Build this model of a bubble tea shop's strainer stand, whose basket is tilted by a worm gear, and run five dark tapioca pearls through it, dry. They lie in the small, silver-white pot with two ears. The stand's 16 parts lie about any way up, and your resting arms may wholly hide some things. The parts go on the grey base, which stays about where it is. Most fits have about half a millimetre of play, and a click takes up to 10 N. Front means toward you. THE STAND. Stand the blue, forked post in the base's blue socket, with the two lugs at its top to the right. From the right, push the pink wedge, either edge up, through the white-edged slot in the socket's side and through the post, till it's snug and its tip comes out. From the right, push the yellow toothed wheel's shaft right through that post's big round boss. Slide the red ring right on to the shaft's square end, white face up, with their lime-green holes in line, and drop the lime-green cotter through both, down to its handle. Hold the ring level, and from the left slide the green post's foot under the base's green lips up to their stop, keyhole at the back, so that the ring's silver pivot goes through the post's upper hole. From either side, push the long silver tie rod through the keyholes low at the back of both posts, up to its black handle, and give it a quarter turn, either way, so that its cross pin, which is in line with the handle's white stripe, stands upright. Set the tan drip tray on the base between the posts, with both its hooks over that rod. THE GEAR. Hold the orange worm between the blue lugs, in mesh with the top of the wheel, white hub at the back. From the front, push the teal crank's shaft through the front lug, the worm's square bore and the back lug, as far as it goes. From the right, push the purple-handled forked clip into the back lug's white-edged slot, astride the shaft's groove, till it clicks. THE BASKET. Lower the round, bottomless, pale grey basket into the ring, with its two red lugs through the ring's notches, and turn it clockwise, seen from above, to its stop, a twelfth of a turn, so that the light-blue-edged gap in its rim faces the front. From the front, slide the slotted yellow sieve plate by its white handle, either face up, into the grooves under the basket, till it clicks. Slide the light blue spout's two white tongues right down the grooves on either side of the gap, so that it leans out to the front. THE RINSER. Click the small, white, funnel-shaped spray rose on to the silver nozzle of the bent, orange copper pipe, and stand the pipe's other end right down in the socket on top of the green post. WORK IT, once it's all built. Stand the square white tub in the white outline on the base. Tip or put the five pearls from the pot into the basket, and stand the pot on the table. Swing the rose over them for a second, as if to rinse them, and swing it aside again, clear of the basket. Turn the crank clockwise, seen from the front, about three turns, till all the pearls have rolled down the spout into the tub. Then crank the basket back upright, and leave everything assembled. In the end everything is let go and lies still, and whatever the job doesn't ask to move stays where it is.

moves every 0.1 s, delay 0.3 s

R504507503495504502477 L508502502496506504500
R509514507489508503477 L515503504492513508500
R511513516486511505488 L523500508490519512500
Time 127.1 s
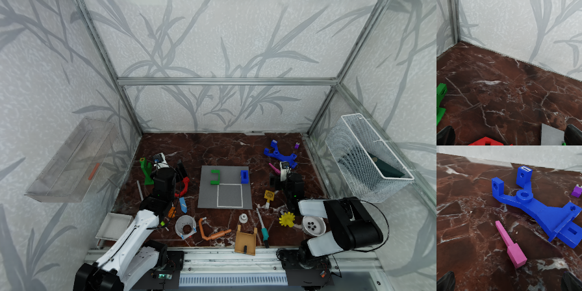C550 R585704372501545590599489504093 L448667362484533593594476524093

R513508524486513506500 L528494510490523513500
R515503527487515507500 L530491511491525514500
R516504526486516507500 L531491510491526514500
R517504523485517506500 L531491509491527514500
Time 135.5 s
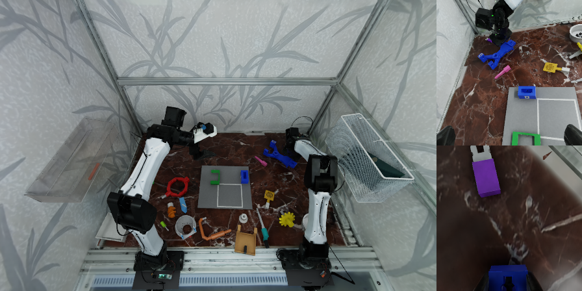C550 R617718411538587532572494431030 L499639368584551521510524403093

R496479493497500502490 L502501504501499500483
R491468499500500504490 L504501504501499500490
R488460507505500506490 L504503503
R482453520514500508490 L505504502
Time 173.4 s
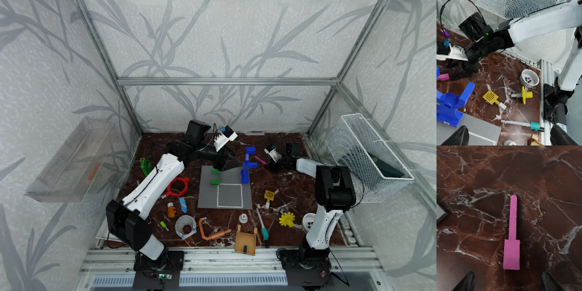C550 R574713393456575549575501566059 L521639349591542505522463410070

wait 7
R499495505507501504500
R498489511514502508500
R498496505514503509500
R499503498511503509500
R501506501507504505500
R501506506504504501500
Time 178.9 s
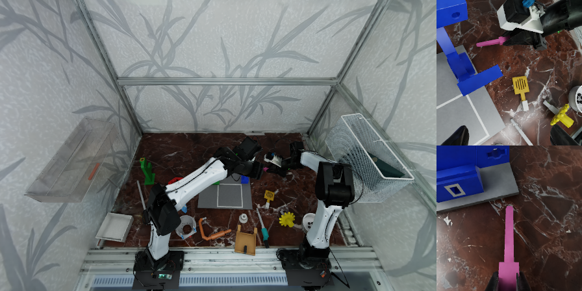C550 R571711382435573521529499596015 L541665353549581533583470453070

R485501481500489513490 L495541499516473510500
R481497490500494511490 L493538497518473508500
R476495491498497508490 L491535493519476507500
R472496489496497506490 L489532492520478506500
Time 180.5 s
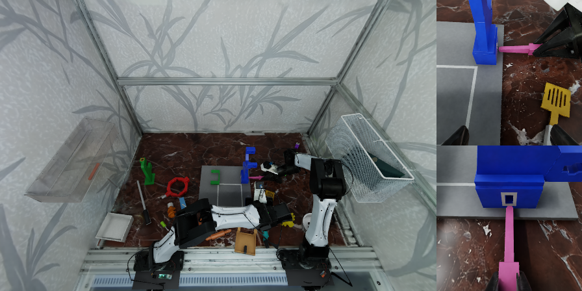C550 R563717372422562501502500600016 L548698337505562578600493499070

L485508499506497507500
L484506502505497507500
L483505503505497508500
L484504504505497507500
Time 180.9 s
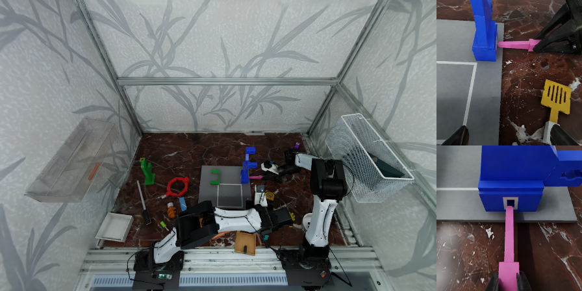C550 R563716372421561501502501600016 L548700335504560580600494499070

L485504504504497507500
L485505503504497507500
L487504503503498506500
L489504502502499505500
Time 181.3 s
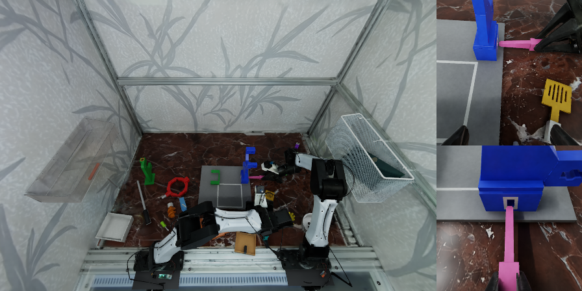C550 R563716372421561501502501600016 L548700335504560580600494500070

L493503501501499504500
L497500500
hold
L502498501
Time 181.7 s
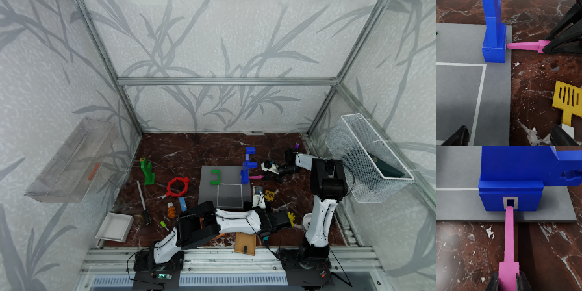C550 R563716372421561501502501600016 L545701335500557582600498501070

L503497501
L503497500
L504497500
L503498500
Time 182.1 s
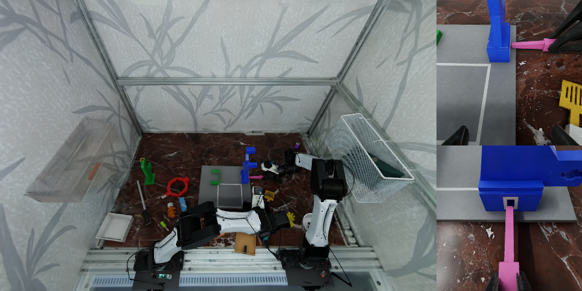C550 R563716372421561501502501600016 L544702335498557582600501502070

L502499500
hold
hold
hold
R500500501500500502490
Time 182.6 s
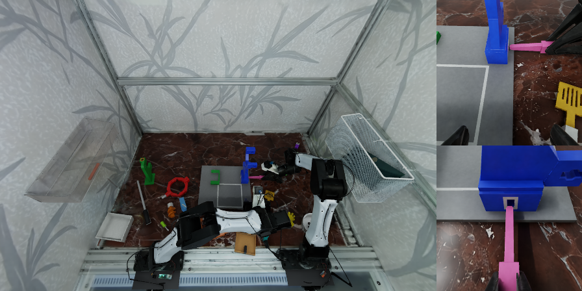C550 R563716372421561501502501600016 L544701335499557582600500502070

R500500501499501504490
R500500501499501504490
R499500500499500504490
R497500500499500503490
R497500500499500503490
R497501499
R498502500
R498503499
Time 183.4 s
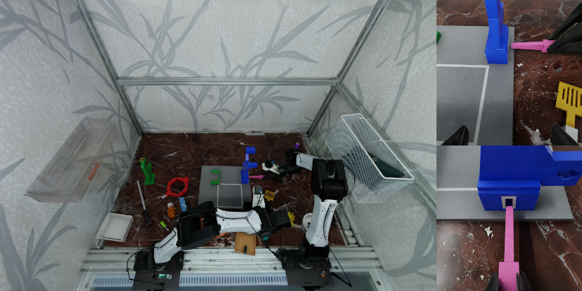C550 R563715372420560502503501600016 L544701335499557582600500502070

R499503499
R500504499
R500503500
R500502500
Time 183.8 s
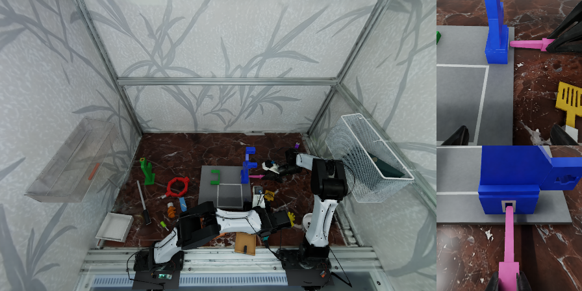C550 R563715372419559502503501600016 L544701335499557582600500502070

hold
hold
hold
R498500501
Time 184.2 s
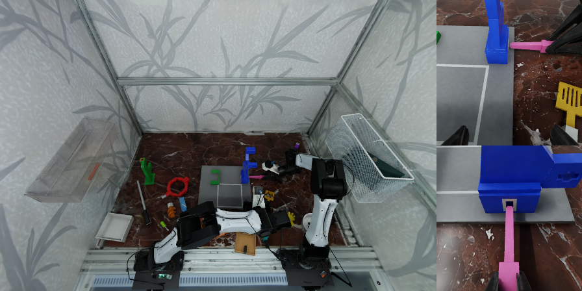C550 R563715372419558502503502600016 L544701335499557582600500502070

R495500501
R494500501
R495500501
R496500500
R497500499
R498500499
R498500499
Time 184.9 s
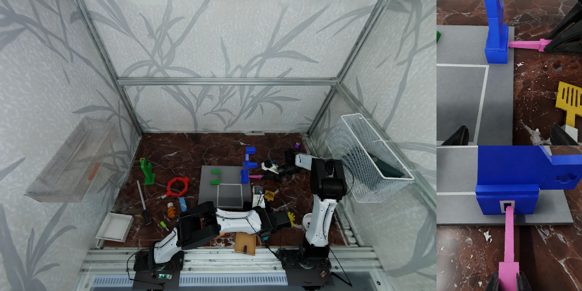C550 R562715373419559502504501600016 L544701335499557582600500502070

R498500498
R498500498
R498500498
R498500498
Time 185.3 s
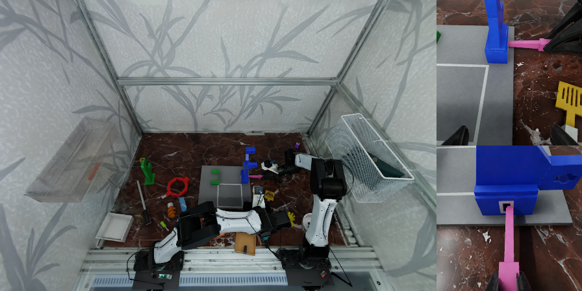C550 R562715373419559502504501600016 L544701335499557582600500502070

R498499498
R498499498
R499499498
R499498499
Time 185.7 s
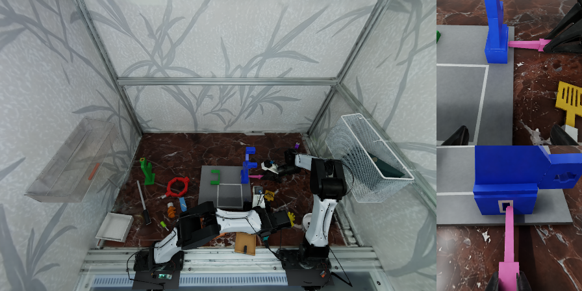C550 R562716373419559503504501600016 L544701335499557582600500502070

R499498499
R499498499
R499498499
R499498499
R499498499
R499498499
R499498499
R499498499
R499499499
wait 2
